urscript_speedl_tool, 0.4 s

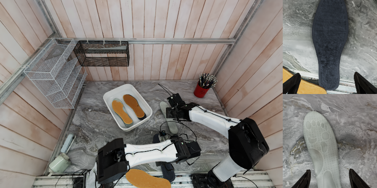R 208 721 426, 1 87 49, 100 -1 -1, 67. L 127 721 167, -5 98 19, 97 1 24, 92. Camera 801, 0 77 63, 100 0 0

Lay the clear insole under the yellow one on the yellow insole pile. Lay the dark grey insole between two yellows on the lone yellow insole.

speedl(in_tool([-0.019, -0.008, 0.019, 0.08, 0.00, -0.12]), a=5) # right
rq_move(1) # right
speedl(in_tool([-0.004, 0.004, 0.029, -0.01, 0.00, 0.00]), a=5) # left
rq_move(8) # left
